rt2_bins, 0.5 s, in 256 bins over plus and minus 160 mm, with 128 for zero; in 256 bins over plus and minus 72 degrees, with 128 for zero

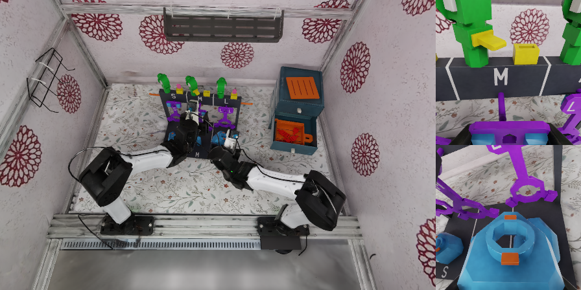R 291 -58 144, 84 17 -51, -2 -94 -35, 74. L 411 35 207, 96 -20 -21, -20 -98 4, 63. Camera -150 -33 972, 48 -1 -88, 0 -100 2

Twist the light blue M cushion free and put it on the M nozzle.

0 128 128 128 128 128 128 167 128 128 128 128 128 128 194
